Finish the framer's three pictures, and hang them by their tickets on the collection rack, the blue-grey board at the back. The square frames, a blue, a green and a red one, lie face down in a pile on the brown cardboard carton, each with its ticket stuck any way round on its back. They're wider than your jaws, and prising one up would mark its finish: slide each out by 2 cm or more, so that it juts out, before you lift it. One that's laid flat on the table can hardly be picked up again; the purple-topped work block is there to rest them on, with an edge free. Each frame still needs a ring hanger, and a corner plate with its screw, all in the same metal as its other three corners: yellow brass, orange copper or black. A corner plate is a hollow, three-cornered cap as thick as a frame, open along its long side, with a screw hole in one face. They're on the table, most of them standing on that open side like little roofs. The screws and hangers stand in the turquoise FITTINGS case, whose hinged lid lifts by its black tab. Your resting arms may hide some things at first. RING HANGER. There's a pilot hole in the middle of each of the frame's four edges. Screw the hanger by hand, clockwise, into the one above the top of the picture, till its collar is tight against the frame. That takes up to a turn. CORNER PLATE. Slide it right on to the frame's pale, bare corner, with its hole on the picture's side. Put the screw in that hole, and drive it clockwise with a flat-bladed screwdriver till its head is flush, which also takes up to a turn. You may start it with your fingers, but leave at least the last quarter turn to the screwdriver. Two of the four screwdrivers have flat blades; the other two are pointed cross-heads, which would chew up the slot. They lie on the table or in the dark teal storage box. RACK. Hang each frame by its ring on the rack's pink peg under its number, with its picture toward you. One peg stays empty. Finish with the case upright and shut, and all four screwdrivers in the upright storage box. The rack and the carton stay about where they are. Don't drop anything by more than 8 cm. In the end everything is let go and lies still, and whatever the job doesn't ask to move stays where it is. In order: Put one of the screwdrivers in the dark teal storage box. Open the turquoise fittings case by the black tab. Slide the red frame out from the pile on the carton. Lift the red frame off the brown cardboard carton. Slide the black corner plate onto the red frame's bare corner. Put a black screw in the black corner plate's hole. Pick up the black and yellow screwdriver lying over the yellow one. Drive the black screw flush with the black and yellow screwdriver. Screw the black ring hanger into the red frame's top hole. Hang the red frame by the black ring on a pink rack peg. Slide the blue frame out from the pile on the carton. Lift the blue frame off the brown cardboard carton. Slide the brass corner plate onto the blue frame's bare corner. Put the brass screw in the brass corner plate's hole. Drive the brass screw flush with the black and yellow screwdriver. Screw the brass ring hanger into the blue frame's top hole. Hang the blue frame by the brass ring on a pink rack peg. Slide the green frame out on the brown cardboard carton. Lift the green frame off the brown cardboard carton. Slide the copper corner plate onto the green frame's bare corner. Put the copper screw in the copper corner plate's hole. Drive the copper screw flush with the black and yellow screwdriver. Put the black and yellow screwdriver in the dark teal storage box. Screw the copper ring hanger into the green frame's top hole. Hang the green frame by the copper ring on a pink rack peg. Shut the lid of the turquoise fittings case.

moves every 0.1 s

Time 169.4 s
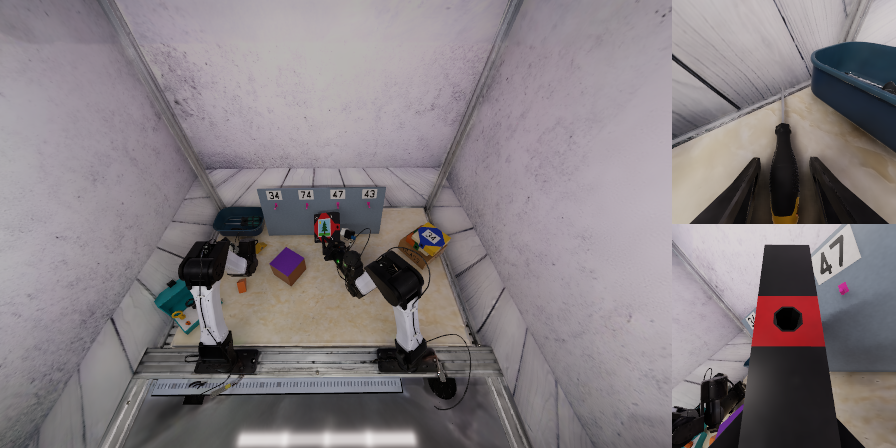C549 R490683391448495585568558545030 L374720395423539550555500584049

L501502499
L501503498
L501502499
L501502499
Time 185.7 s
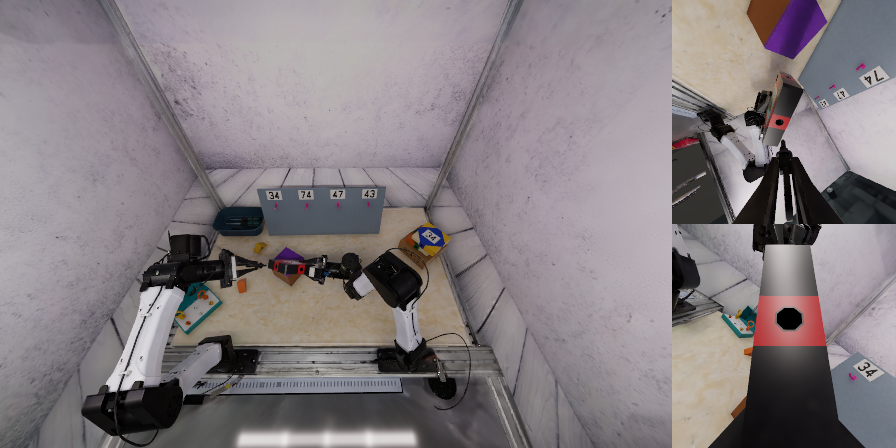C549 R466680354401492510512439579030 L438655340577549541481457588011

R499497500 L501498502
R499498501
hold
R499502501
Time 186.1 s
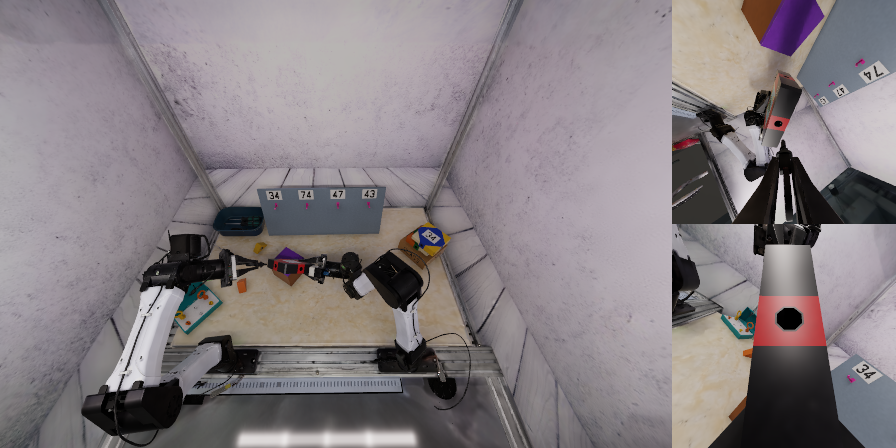C549 R466679354401492509513439578030 L439654340577548541482455587011

R500502501
hold
hold
hold
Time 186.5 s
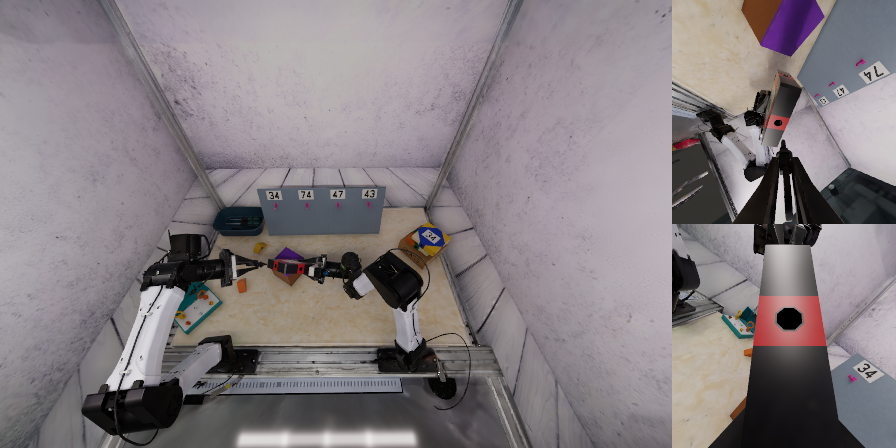C549 R466680354401492509512439579030 L439654340577548541482455587011

hold
L504504502
L507507504498500500490
L508508506
L504505507
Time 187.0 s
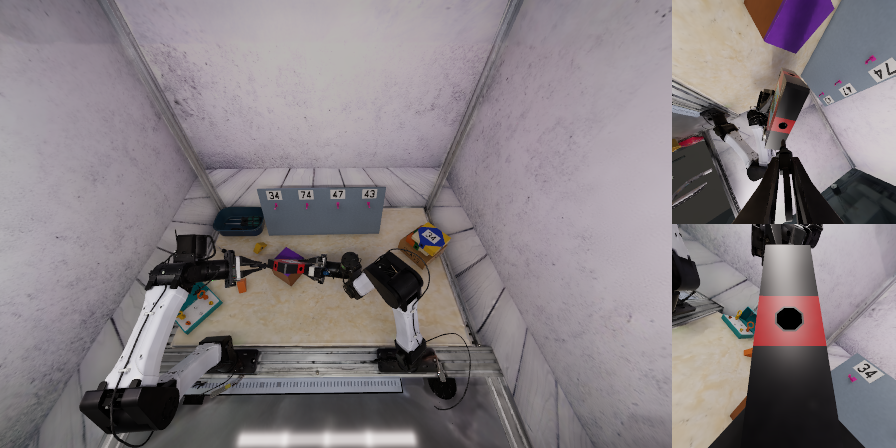C549 R466680354401492509512439579030 L442656340579548538484456588011

L502505507499498500490
L502506506
L504507505498499500490
L505507505
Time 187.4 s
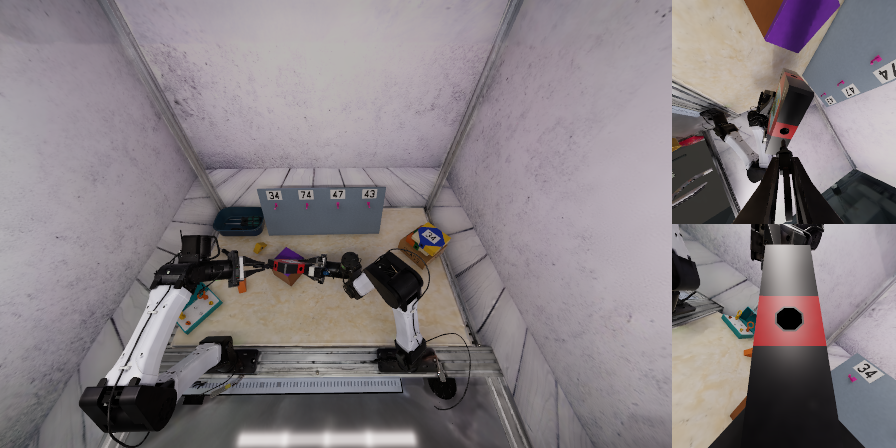C549 R466680354401492509512439579030 L443658341580548537485457589011

L503505505
L500503505
L498501504
L498500504
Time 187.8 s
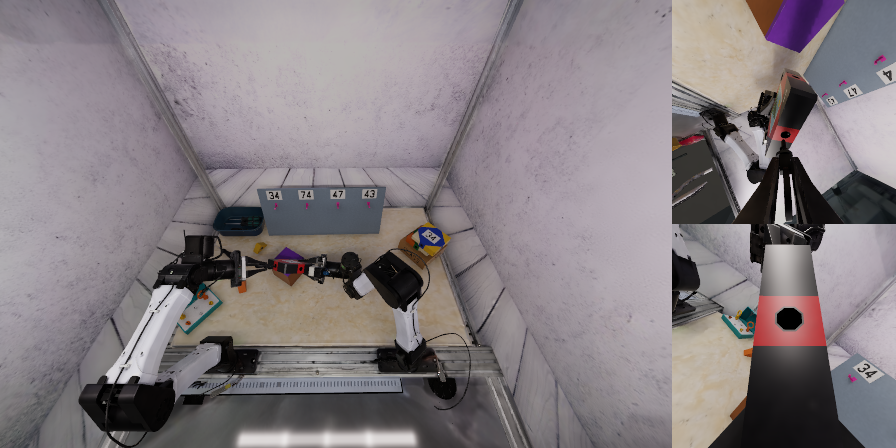C549 R466680354401492509512439579030 L444659341580548536485457589011

L498501503
L498501503
L498501502
hold
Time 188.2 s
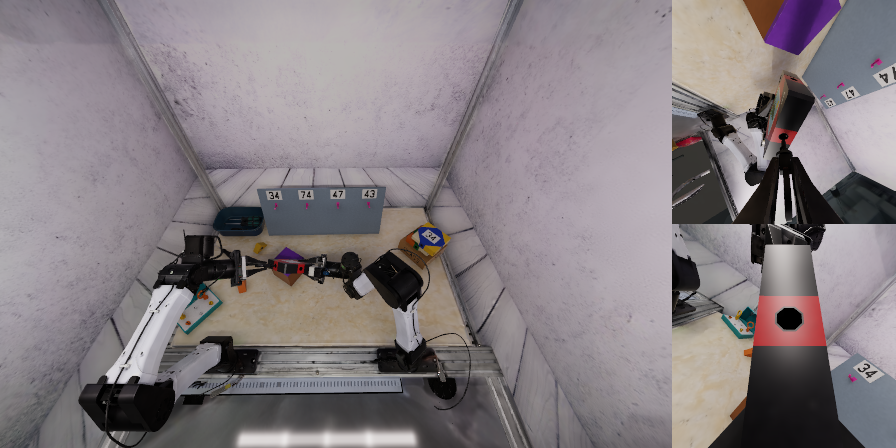C549 R466680354401492509512439579030 L444659342579549538484458589011

hold
hold
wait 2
L502500500499502500490
L503502502498502500490
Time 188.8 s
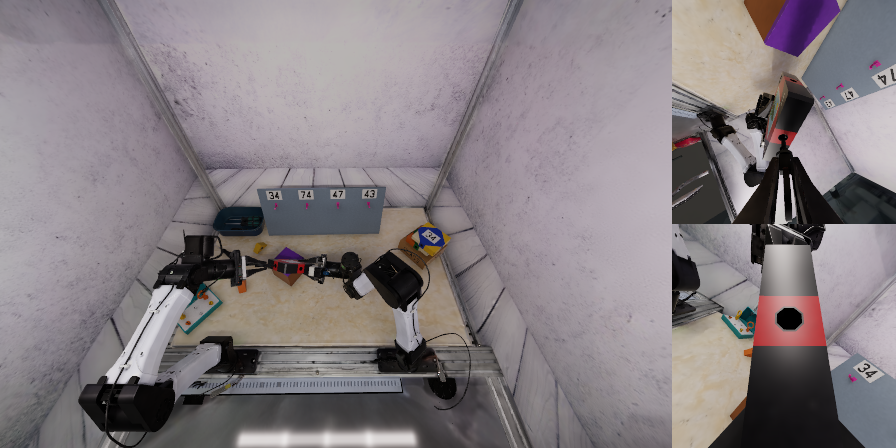C549 R466680354401492509512440579030 L444659342578549538483458589011

L505503503497503500490
L506503504497503500490
L506502505497503500490
L505501505498503500490
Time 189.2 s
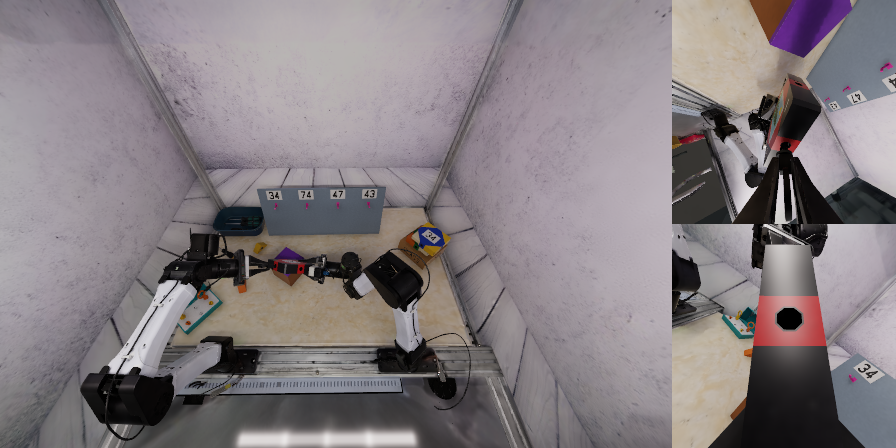C549 R466680354401492509512440579030 L445662343579551533486462591011

L503499504
L502497503
L501496501
L501496501
L501496501
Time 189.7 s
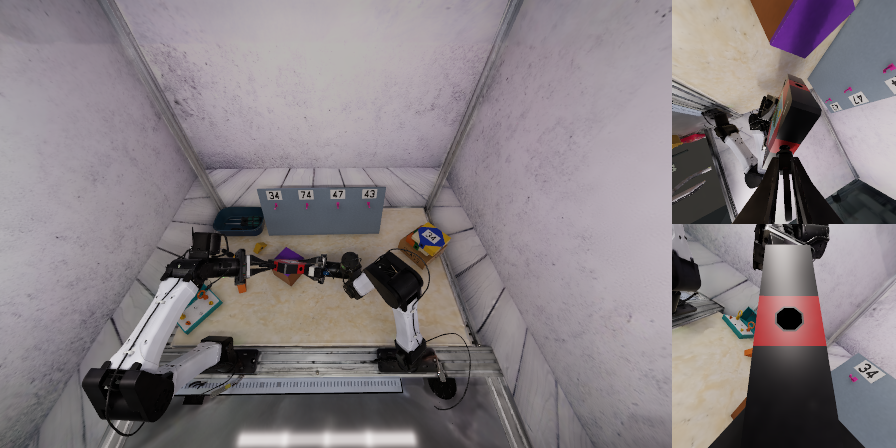C549 R466680354401492509512440579030 L446662343580551533487462592011

L501496501
L501497501
L501497500
L501498500
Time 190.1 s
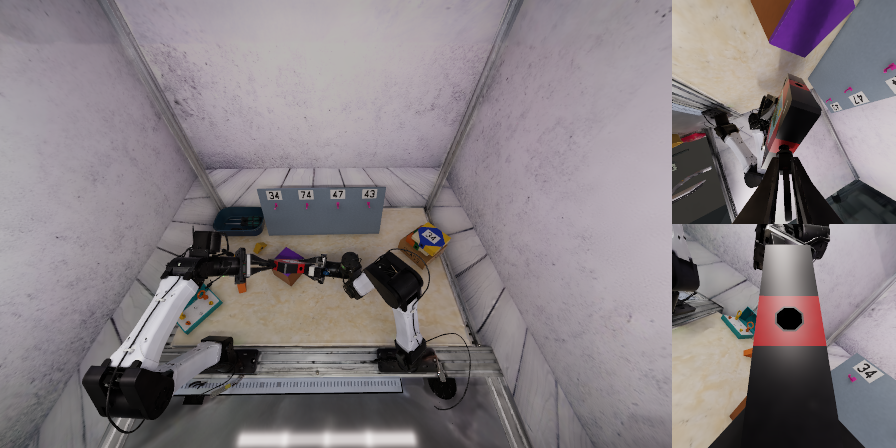C549 R466680354401492509512439579030 L446661344580551532487463592011

hold
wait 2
L502500501
L504501501
L506502502
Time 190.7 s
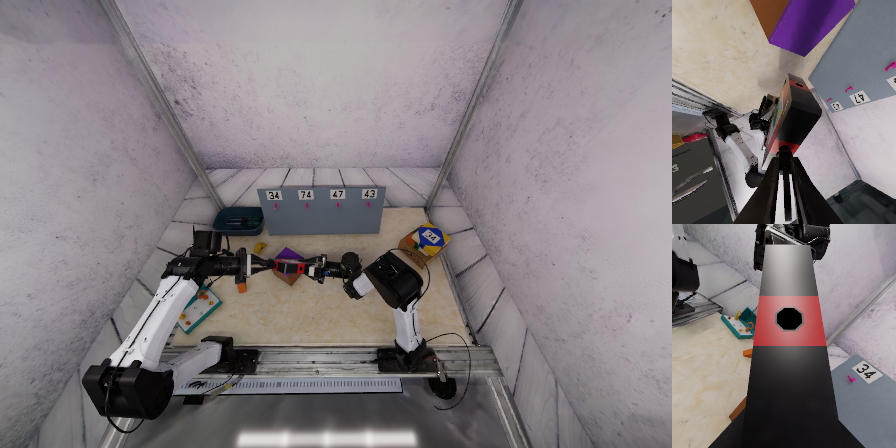C549 R466679354401491509513439578030 L446661344580552532488462592011

L507503502
R499502499 L506503502505504502490
R498502498 L505503501510509504490
R498502497 L504503500516515507490
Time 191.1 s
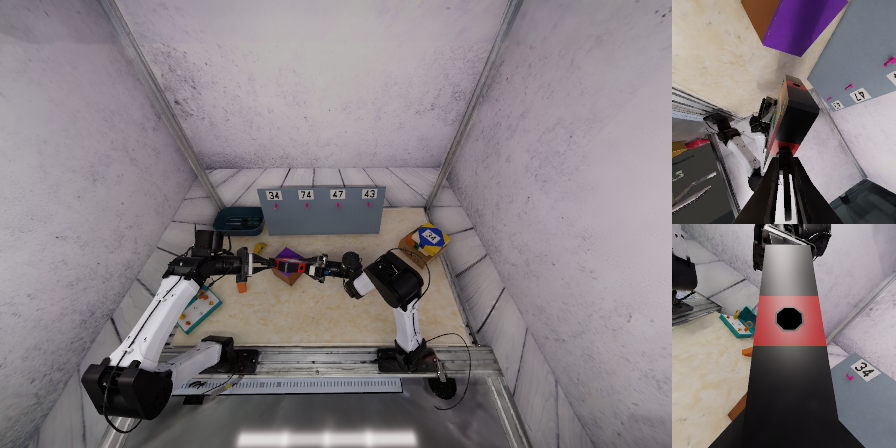C549 R467679355401492511513439578030 L447662345579553533492456590011

R498501497 L504502499521519509490
R498501496 L505501498525523511490
R498500496 L505501497527525512490
R498500496 L505500497531529514490
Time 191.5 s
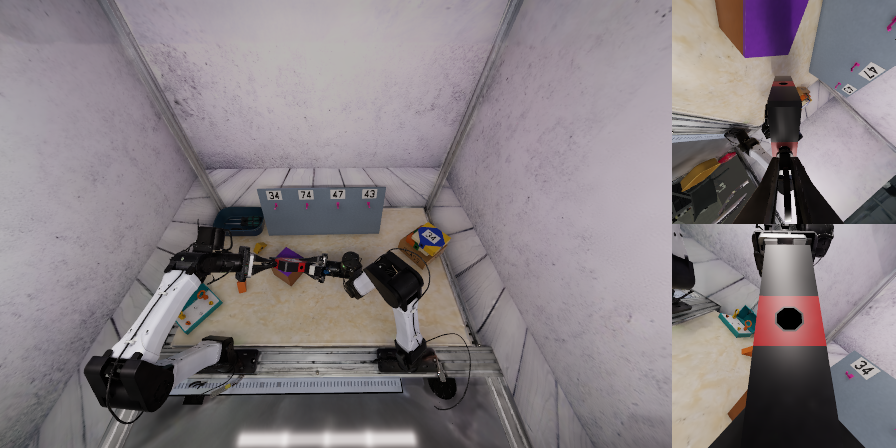C549 R467680356401492511514440579030 L447662346578555530515438577011

R498500496 L506500496534531516490
R498500496 L506500496543538520490
R498500497 L506499496550544523490
R498500497 L507500495555548526490
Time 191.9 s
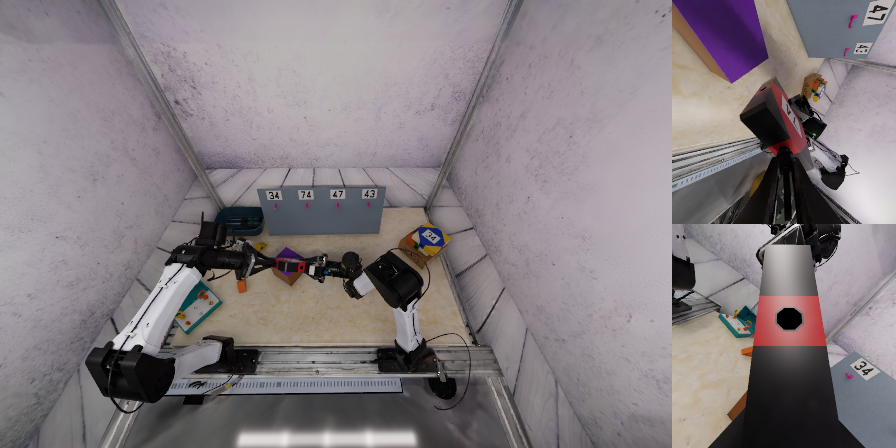C549 R467679355401492511514439578030 L447661346576560526550422538011

R499501498 L507500495557551527490
R499501498 L507501495559552528490
R499501499 L507501497560553528490
L506501497559552527490
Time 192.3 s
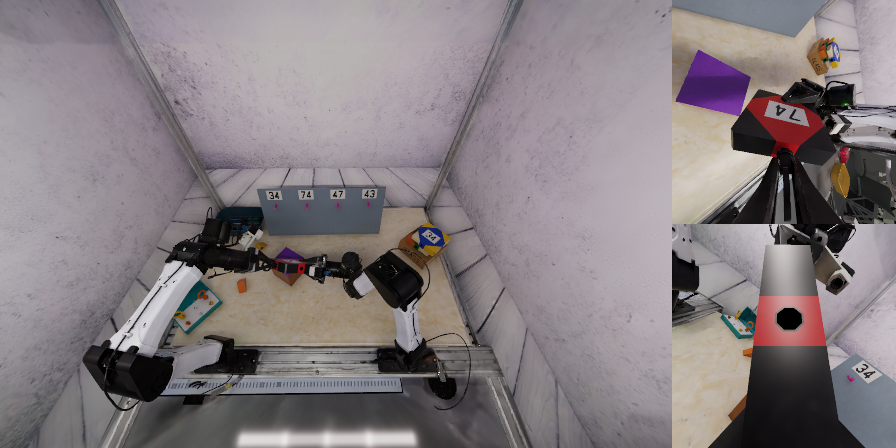C549 R467680355401492509512439578030 L447661345569568525572439467011

L506501497559552527490
L506500498544539519490
L505499499528525511490
R501499503 L505500501515514504490
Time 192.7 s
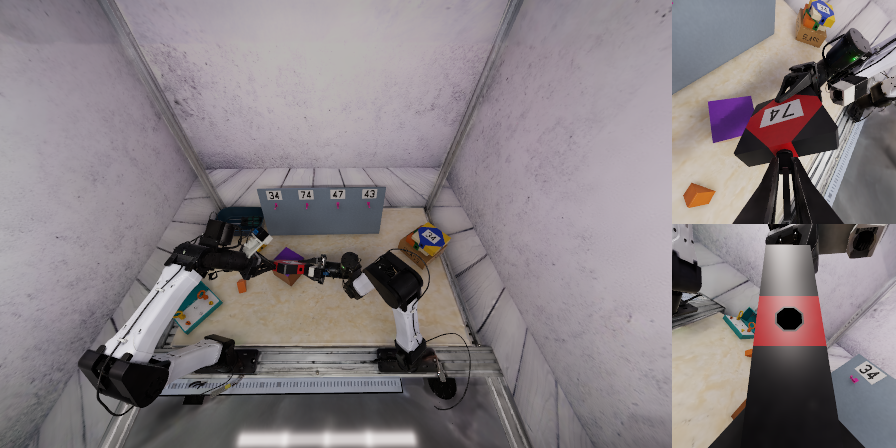C549 R466680354401492509511439579030 L448661345564571528562474426011

R501499503 L506500501508509500490
R501500502 L506500501505506499490
R501500502 L506500500504504498490
R501500502 L505500500502503498490
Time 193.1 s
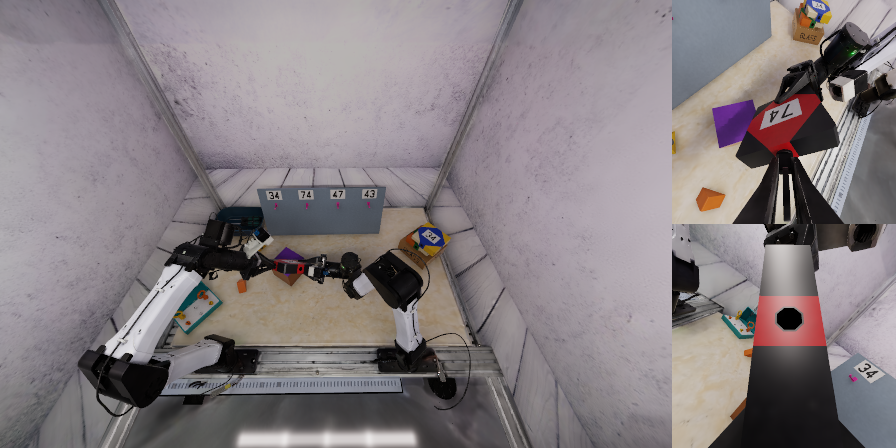C549 R466680354401492509512440579030 L448661345564571529559479422011

L505500499501502498490
L505500499500502498490
L505500499
L504500498
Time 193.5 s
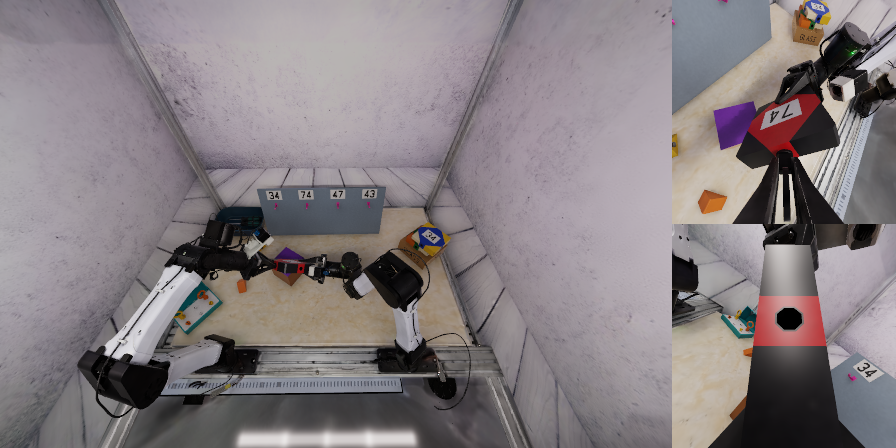C549 R466680355401492510512440579030 L448661346564570530558480421011

L504500498
L504500497498501498490
L504501497513513505490
L504502496527525513490
L503503496538535519490
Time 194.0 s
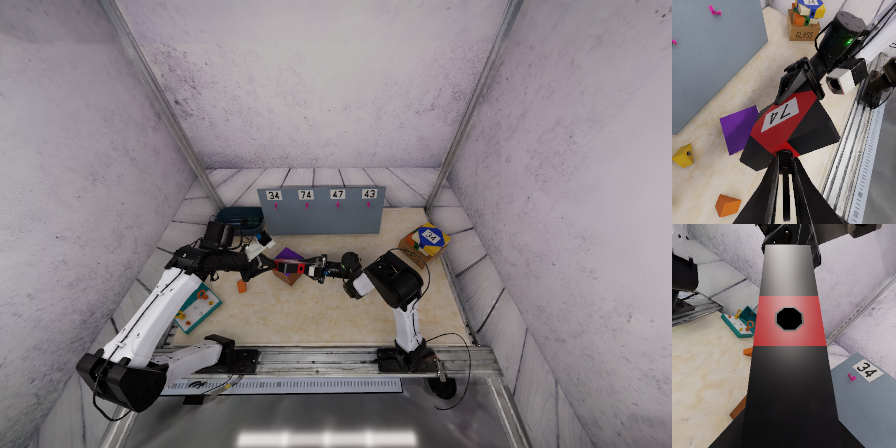C549 R466680355401492510512439579030 L448661345563570533549496413011

L503504496543540523490
L503504497546543524490
L502505497547543526490
L502505498548544526490
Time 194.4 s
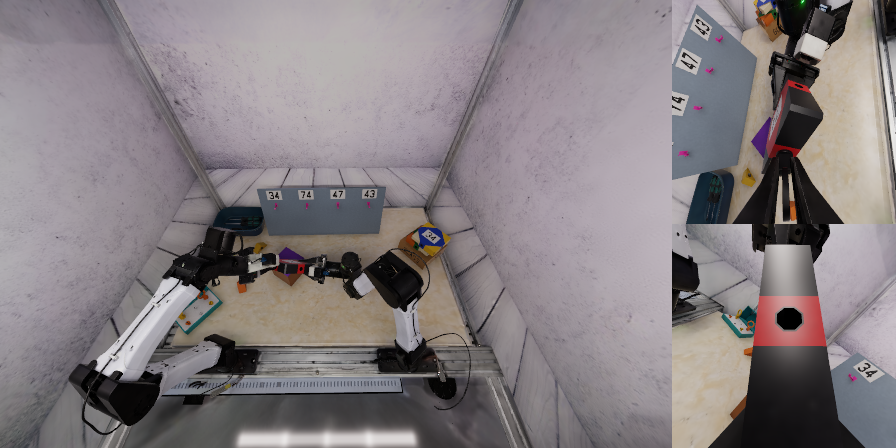C549 R466680355401493509512439579030 L449661345561568540507546411011

L502505498548544527490
L502504498533532519490
R500498500 L502503499520520512490
R500498499 L502503499509511506490
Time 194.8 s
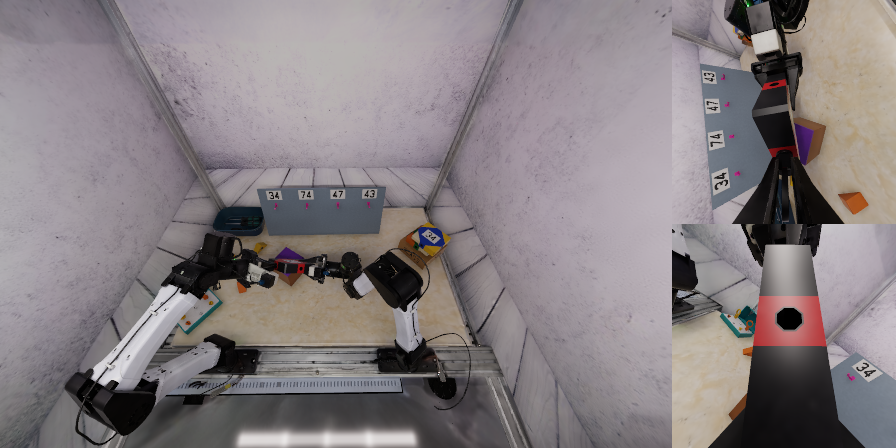C549 R466680355401492510513439578030 L449661345561565545474570433011

L502504498504507504490
R500500498 L502504497501505503490
R500501498 L502505497500504502490
R499501497 L502505497500504502490
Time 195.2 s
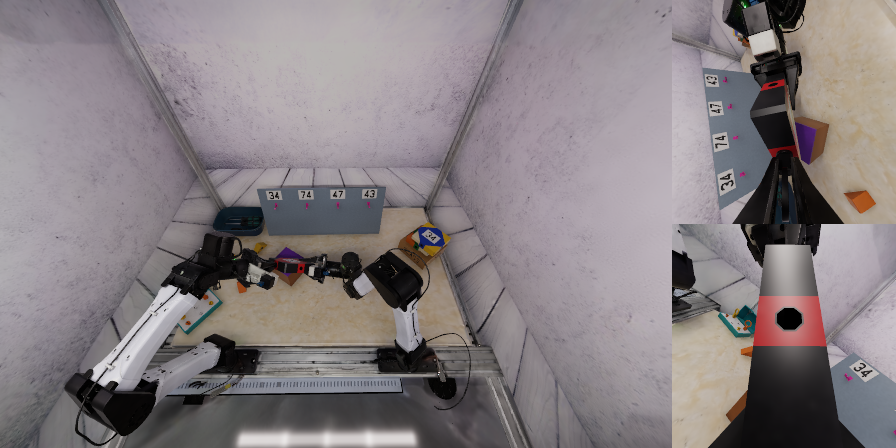C549 R466680355401492511514438577030 L449661345561565545472571436011

R499501497 L502505497499504502490
R500501497 L502505497499504502490
R500501497 L502505497499504502490
R499501497 L502505496499504502490
R499501497 L502505496499503502490
R499501497 L502505496499503502490
R499501497 L501504498504507504490
R500501497 L501503498509512507490
R499501497497498500490 L501503498508511507490
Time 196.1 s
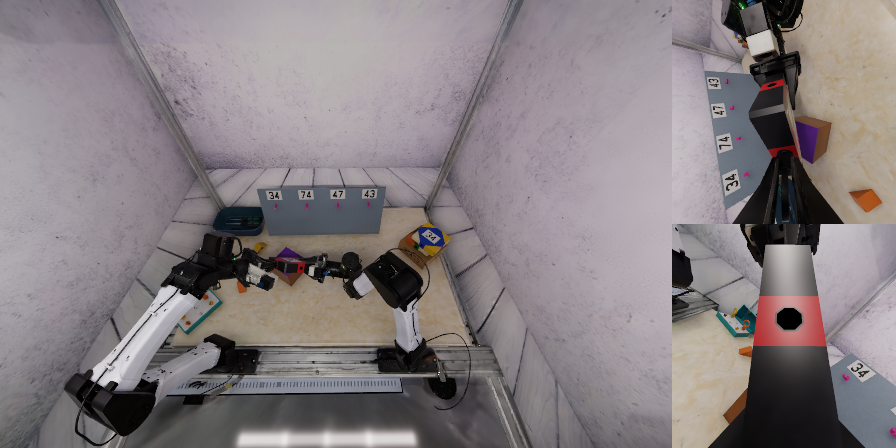C549 R467679356401491512515437576030 L449660345561564546469573439011

R499502496496498499490 L501504498506509506490
R499504496495497499490 L500505497503508504490
R499505495494497499490 L500506496502507504490
R499505495494497498490 L500506496502506504490
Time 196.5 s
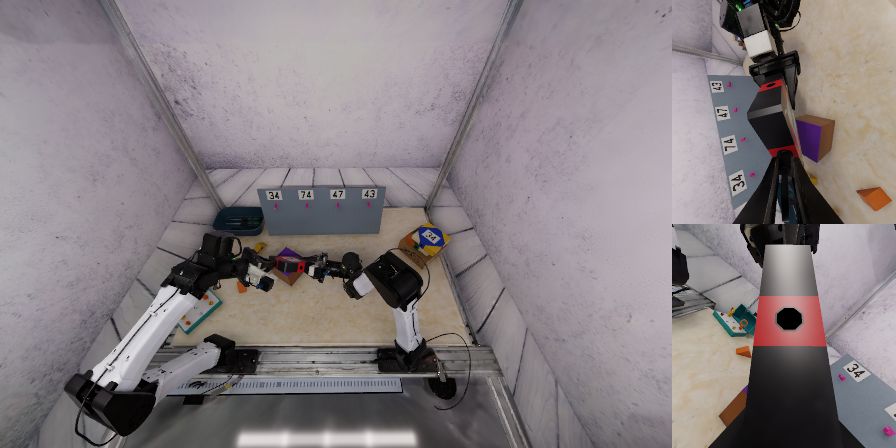C549 R467678356401490513516436575030 L449660345561564547466575443011

R499505495494497498490 L500506496501506504490
R499505495494497498490 L500506496501505503490
R499505495495497498490 L500506496500504503490
R499504496495497499490 L500506496499503502490
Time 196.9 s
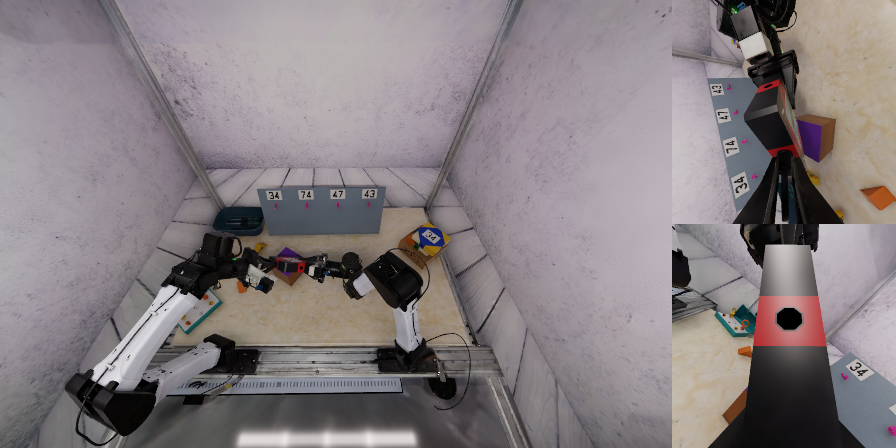C549 R467679356401491512515438577030 L449661345562564546464575445011

R499503497497498499490 L500504496499503502490
R499502497 L500504497
R499501498 L500503497
L501502497
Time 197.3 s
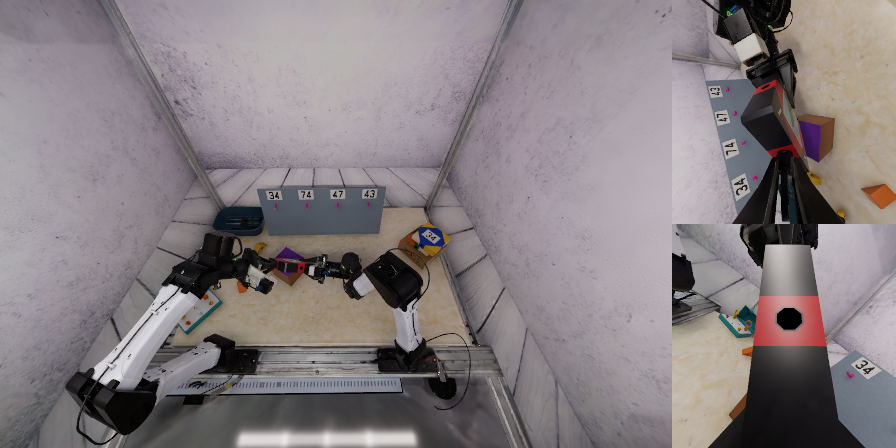C549 R467680355401492512514440579030 L449661345561565545461575446011

L501501497
L501501498
L501501498
L501501498
L501501498
L501501498
L501501498
L501501498
L501501498
L501501498498499499520
L501501498498499499520
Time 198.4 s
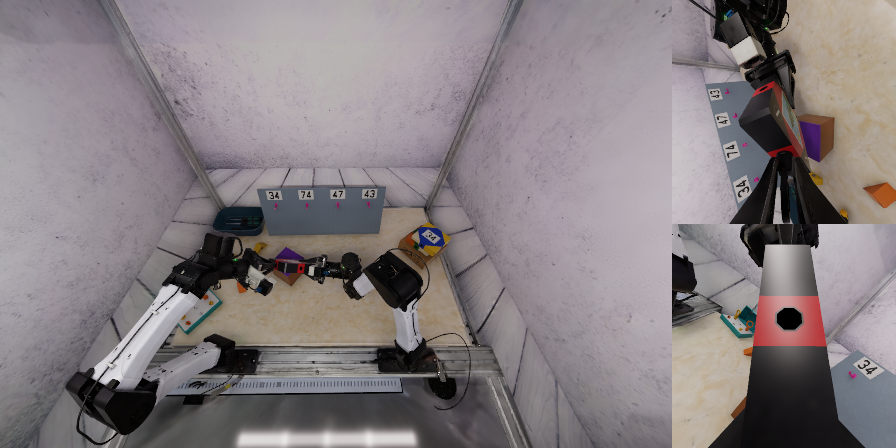C549 R466681354401493509512442580030 L450662344563565542458574448021

R500498500 L501500499498498498516
R505494509504504502490 L495495506498492498500
R505493510504504502490 L495495507499491498500
R505493509504504502490 L495495507499491498500
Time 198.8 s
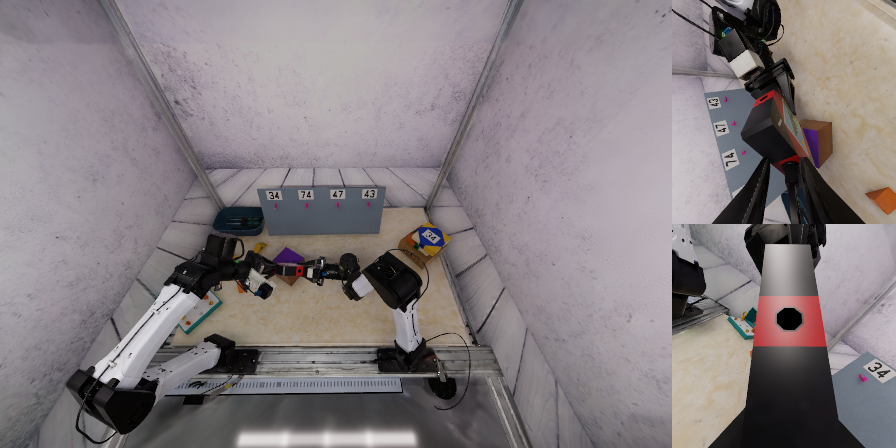C549 R465682352400494507509443581030 L451663343564566540456574448029

R505493509504504502490 L495495507499492498500
R503493507504503502490 L495495507500493498500
R503494506503502502490 L495495506501494499500
R502495505502502502490 L496496505501496500500
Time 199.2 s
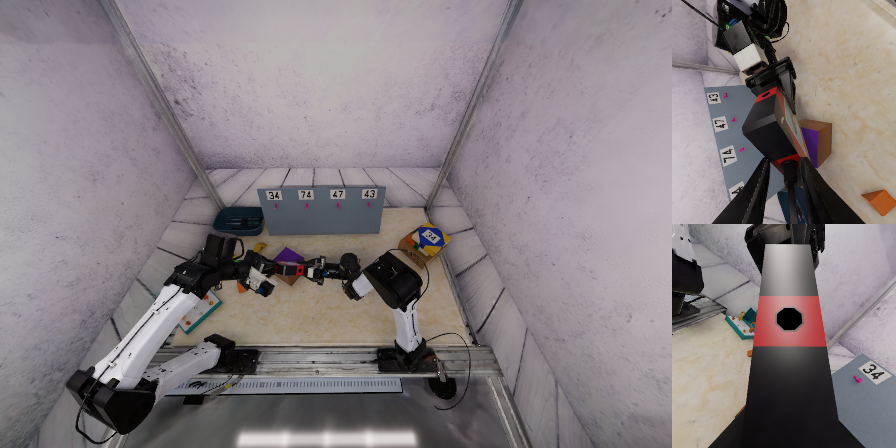C549 R465680353401493508511440579030 L451662343563565542460574446029

R502497503 L497497503
R501500502 L498498502
R501502502 L499498501
R500502501 L499498500
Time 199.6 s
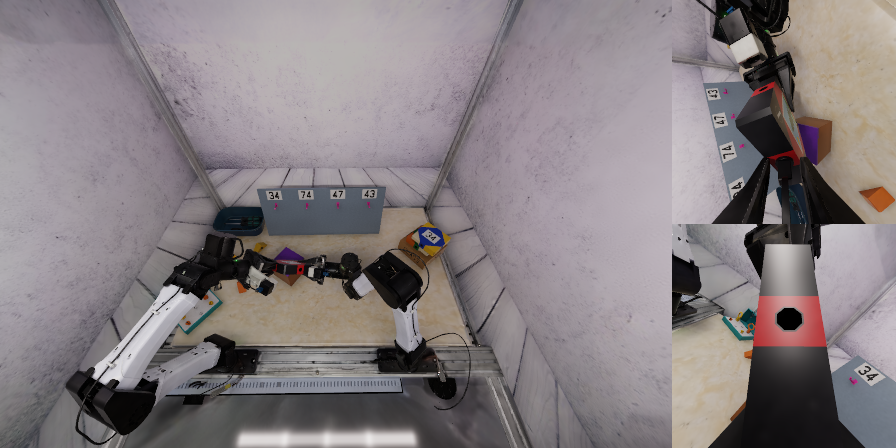C549 R466679354401491508512439578030 L450662344562565543461574445029

R500503501 L500498500
R500503501
R500503501
R500503500
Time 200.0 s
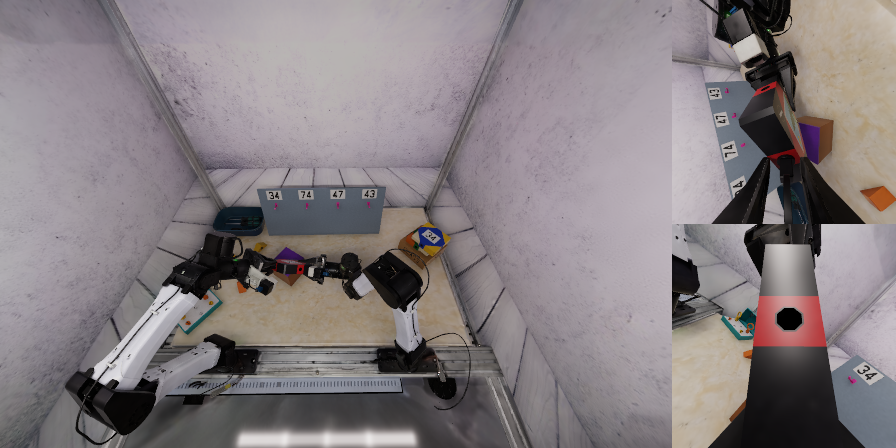C549 R466679354401491509513439578030 L450662344562565544461574445029

R500503500
R500503500
R500502500
R500503500
R500503500 L494496493
R500502500 L488490487499502500500
R500502500 L484485482
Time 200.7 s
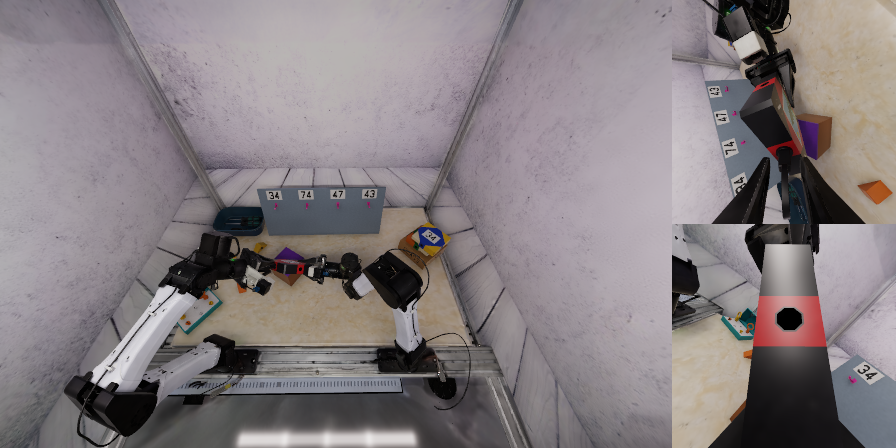C549 R466679354401491509513439579030 L447660344561565545461574445029

R500502500 L484483477498504499500
R502503505495501499490 L487484487495496496527
R504504509491503499490 L488485499493487492527
R508504516487505500490 L494488511491478484515
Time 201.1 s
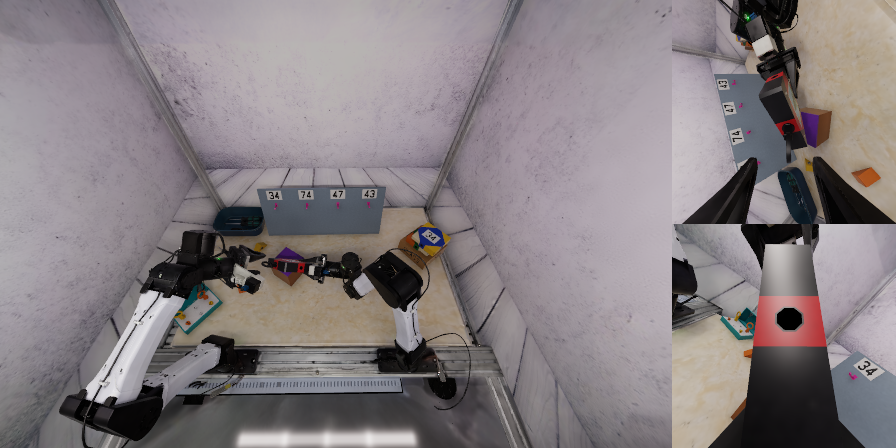C549 R467680355401492511514443581030 L442653342561563549468575443055

R510503520484506500490 L497489519489472478500
R512502522484506501490 L498489524489467470500
R512501521484506501490 L498491526489464465500
R511499520485506502490 L499491525489465459500
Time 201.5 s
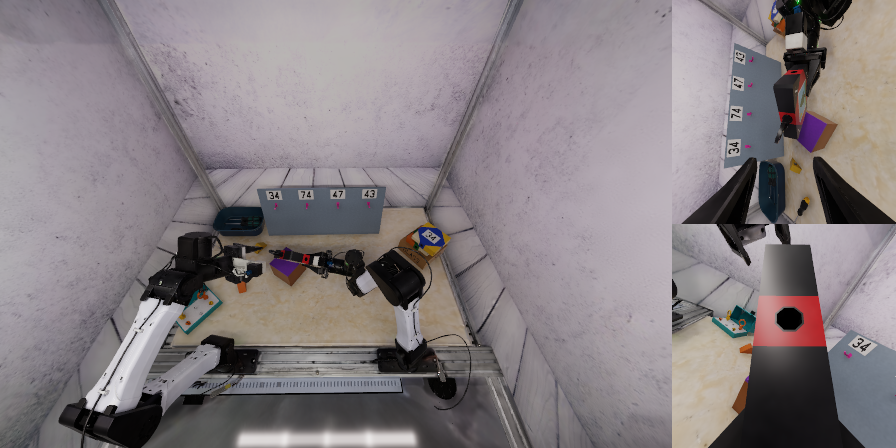C549 R471681362402494520520456588030 L441651347559553561506572431056

R510498520485506502490 L499487526490466455500
R510497520485506503490 L501484527490469451500
R511496520486506503490 L503484529489472449500
R512495520486506504490 L506484532488474448500
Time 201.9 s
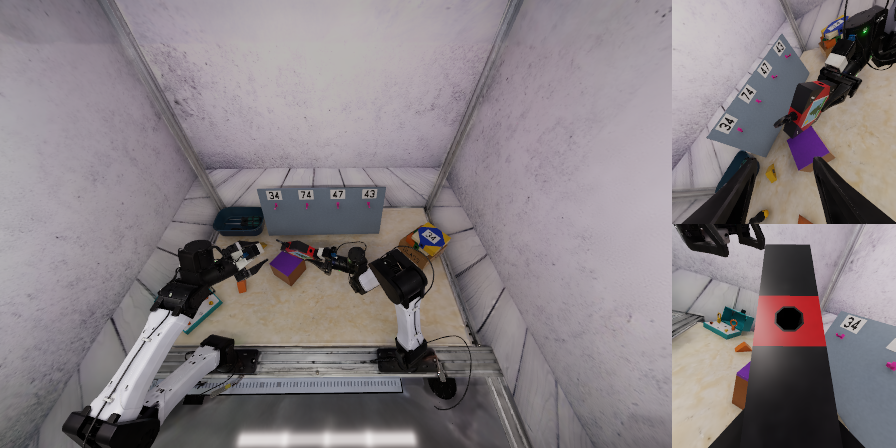C549 R475682368404496528528471592030 L441650353558537573554550432056

R513494520486506504490 L508484535487476447500
R513493520487506504490 L511484540486478447500
R513492520487506505490 L513485545485478446500
R513491519488506505490 L518490551483479446500
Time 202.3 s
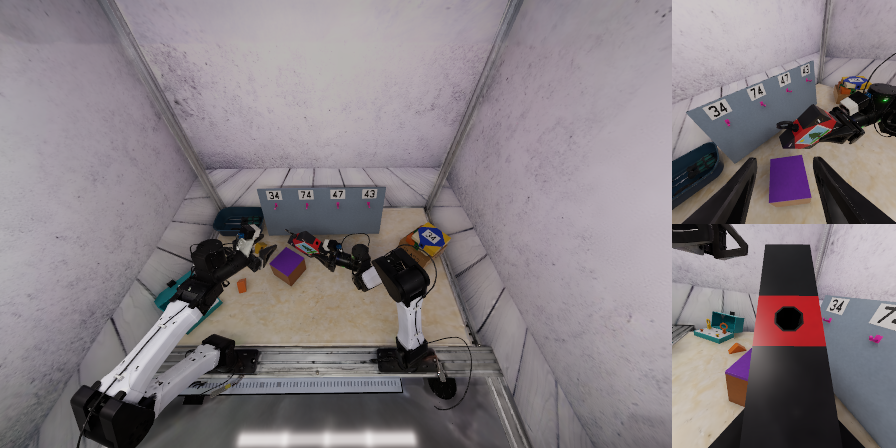C549 R480683375407498536536486592030 L446650363557524579580506441056

R514490518489506506490 L522490552483480446500
R514490517489505505490 L526492552485480446500
R514489517490505506490 L528489550487481446500
R512488514493504505490 L528489543491483451500
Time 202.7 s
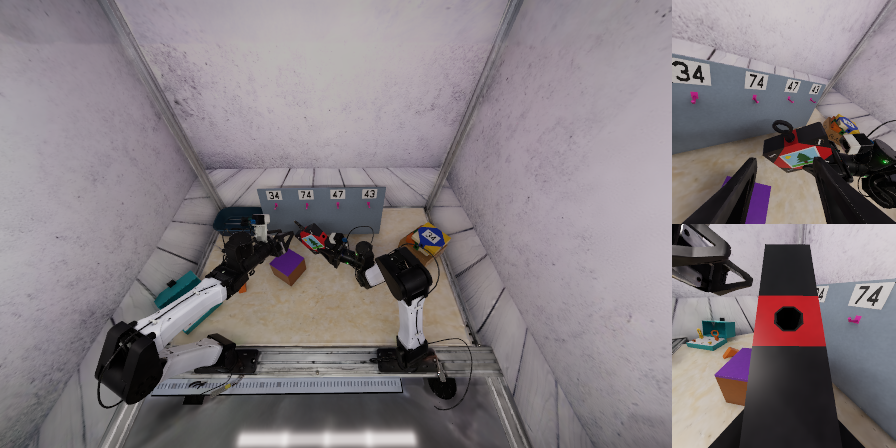C549 R485684380410500543543501590030 L457658378552520583581457459056

R510486512495504505490 L525486537494485456500
R506486508498503504490 L519484526498488466500
R504485506500502503490 L514486518500491475500
R501484503502500502490 L506486511502493483500
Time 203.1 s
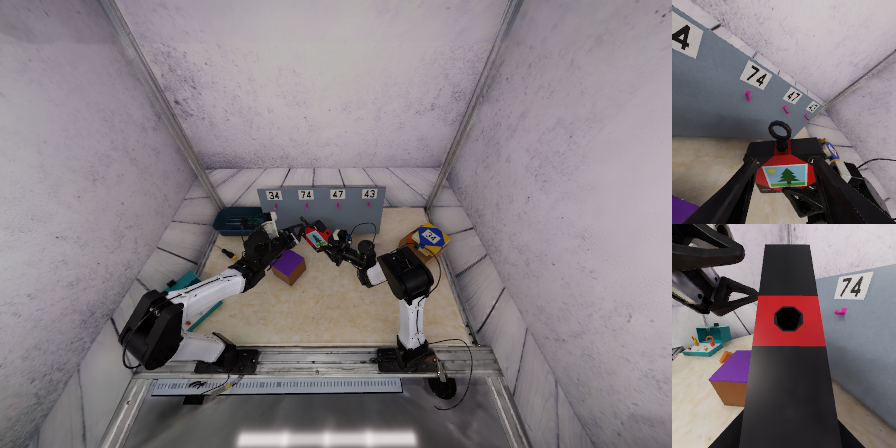C549 R488685383411501546546509588030 L464660385549514586569433472056

R500484502503499502490 L502486507503495489500
R499483501504499502490 L499487505504496493500
R499483500505499501490 L500488503504497495500
R498484499505499501490 L500491503504498496500
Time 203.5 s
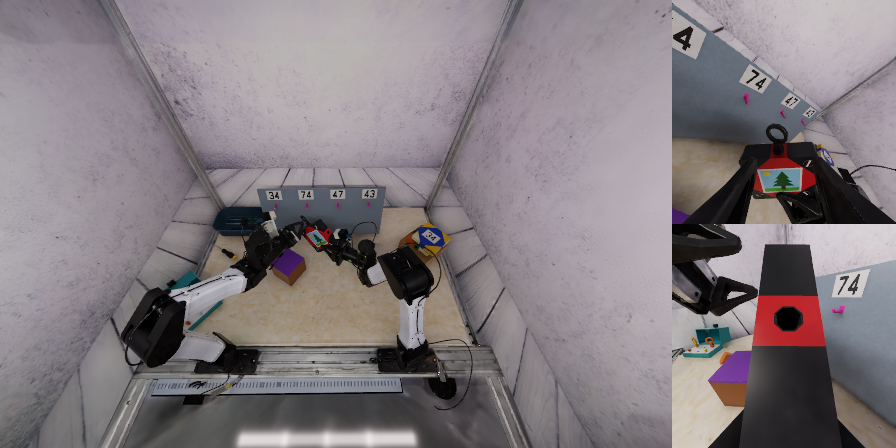C549 R488685384412502547547510588030 L464658386547511587566430473056

R498484499506499501490 L500492503503498497500
R498484499506499501490 L501494502502498498500
R499489499504499501490 L501497501
R499494499503499500490 L500498500
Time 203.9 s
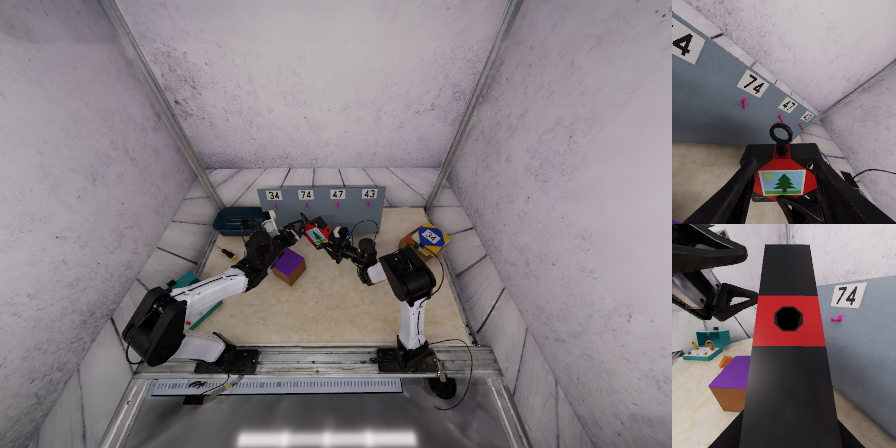C549 R488681384412499547547508588030 L465656387546507588565429472056

R499498498
hold
hold
hold
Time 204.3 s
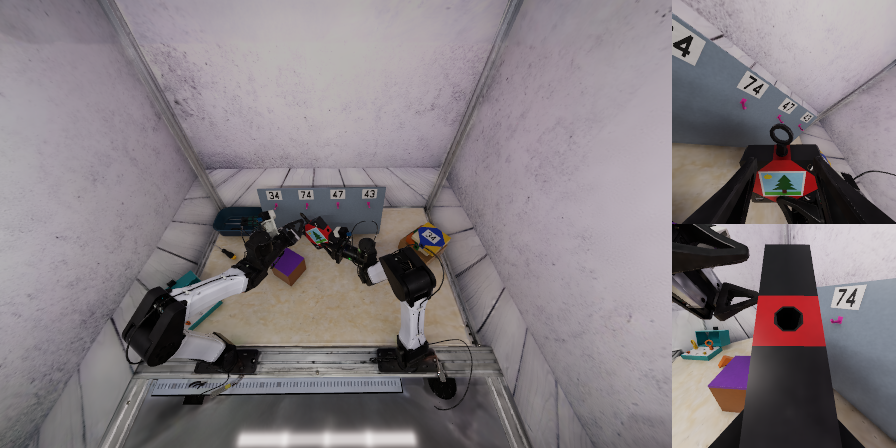C549 R488681384412499547547507588030 L465656387546507589564429472056

L503502508
L507503515
L507503513
L507503512500501500500
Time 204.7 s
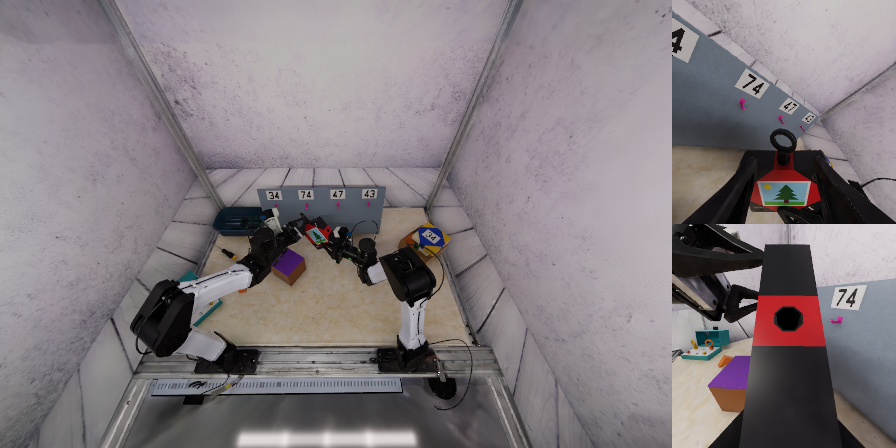C549 R488681384412499547547507588030 L467658390546509588565429473056

L506500510
L507498512500502500500
L505499510
L503500508
